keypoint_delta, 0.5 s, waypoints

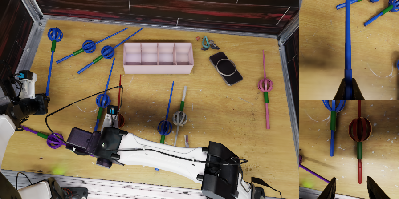R -121 737 174, -14 92 36, 98 17 -6, 50. L -364 754 327, 14 79 60, 98 -18 1, 11. Camera 846, 2 92 40, 100 -2 0

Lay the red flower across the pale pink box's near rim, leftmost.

R493523476533518491544492495 L445516530470512494478501497
